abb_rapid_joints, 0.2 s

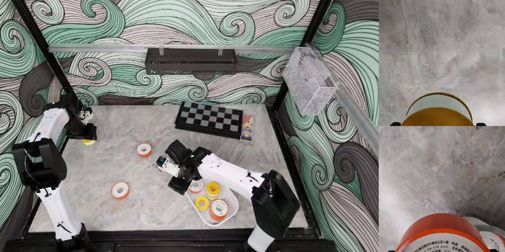R joints 48 95 70 -48 -4 -14, 233 -29 111, 15 27 -95, 89 -46 1, 67. L joints 13 120 106 -64 4 16, 445 395 116, 22 -1 -98, -7 -100 0, 57. Camera -131 -65 888, 64 0 -77, 0 -100 1
T_ROB_R: MoveAbsJ [47.6,94.7,70.2,-48.2,-4.0,-14.5], vmax, fine, tool0;
T_ROB_R: g_MoveTo 66.7;
T_ROB_L: MoveAbsJ [13.0,120.1,106.2,-64.3,3.5,16.1], vmax, fine, tool0;
T_ROB_L: g_MoveTo 57.0;

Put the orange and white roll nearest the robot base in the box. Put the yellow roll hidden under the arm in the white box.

T_ROB_R: MoveAbsJ [40.3,90.0,65.8,-47.8,-7.5,-21.0], vmax, fine, tool0;
T_ROB_R: g_MoveTo 55.8;
T_ROB_L: MoveAbsJ [10.9,117.1,101.9,-62.8,3.5,16.1], vmax, fine, tool0;
T_ROB_L: g_MoveTo 45.3;
